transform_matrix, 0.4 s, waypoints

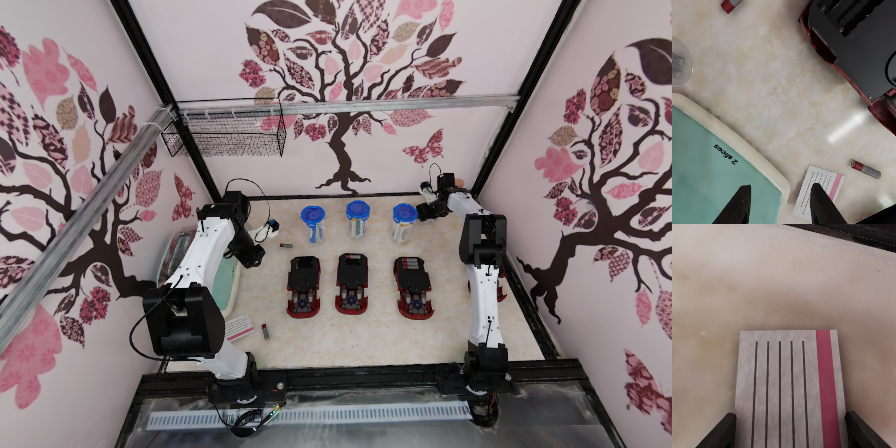R 607 -322 23, 49 14 -86, 27 -96 0, 66. L 310 304 181, 18 0 -98, -70 -70 -13, 39. Camera -150 49 860, 65 0 -76, -3 -100 -3
right matrix: 0.832 0.267 0.486 0.607 0.229 -0.964 0.138 -0.322 0.505 -0.004 -0.863 0.023; gripper: 0.066
left matrix: 0.690 -0.701 0.179 0.310 -0.712 -0.702 -0.003 0.304 0.128 -0.126 -0.984 0.181; gripper: 0.039

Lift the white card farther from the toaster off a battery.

right matrix: 0.796 0.292 0.531 0.601 0.248 -0.956 0.155 -0.339 0.553 0.009 -0.833 0.061; gripper: 0.059
left matrix: 0.690 -0.701 0.179 0.310 -0.713 -0.702 -0.004 0.304 0.128 -0.125 -0.984 0.181
